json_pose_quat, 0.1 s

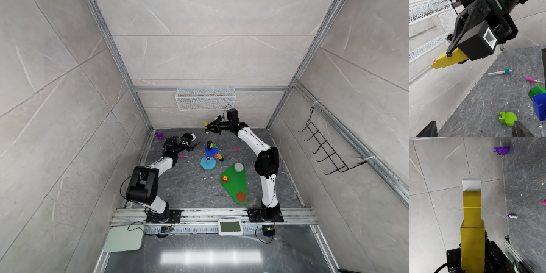R 477 40 298, 14 95 -27, -16 -25 -96, 17. L 414 116 255, 60 -80 -6, -75 -53 -40, 67. Camera -122 65 910, 65 -1 -76, -1 -100 0
{"right": {"position": [0.477, 0.040, 0.298], "rotation": [0.604, -0.790, 0.107, -0.009], "gripper": 0.017}, "left": {"position": [0.414, 0.116, 0.255], "rotation": [0.175, 0.572, -0.451, 0.662], "gripper": 0.067}}

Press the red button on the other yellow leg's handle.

{"right": {"rotation": [0.604, -0.790, 0.107, -0.010], "gripper": 0.000}, "left": {"position": [0.416, 0.109, 0.266], "rotation": [0.121, 0.477, -0.511, 0.705], "gripper": 0.068}}
